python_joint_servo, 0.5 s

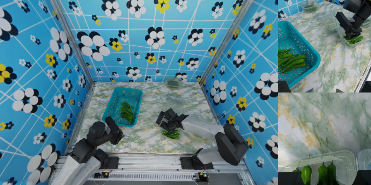R joints 36 83 43 -29 0 -26, 222 -165 21, 27 21 -94, 87 -48 15, 30. L joints -30 23 38 -47 17 11, 132 180 175, 55 -66 -51, -77 -64 0, 44. Camera -123 60 875, 64 1 -77, 0 -100 -1
right.servo_j([0.632, 1.453, 0.746, -0.511, -0.003, -0.459])
right.gripper.move(0.030)
left.servo_j([-0.529, 0.410, 0.667, -0.829, 0.292, 0.185])
left.gripper.move(0.044)

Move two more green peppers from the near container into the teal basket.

right.servo_j([0.671, 1.360, 1.025, -0.884, -0.008, -0.424])
right.gripper.move(0.024)
